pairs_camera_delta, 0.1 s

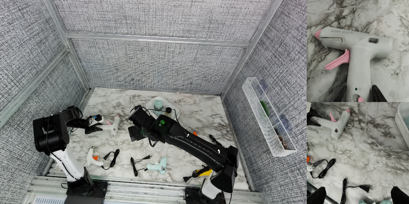R -64 140 704, -33 18 93, 90 -24 37, 85. L -349 166 927, 65 30 70, 22 81 -55, 33. Camera 879, 2 -65 -76

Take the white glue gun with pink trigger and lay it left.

R: grip=+1 | L: position x=+13 y=+33 z=-2 rotation rx=-5.3 ry=+2.4 rz=-0.9 grip=-33
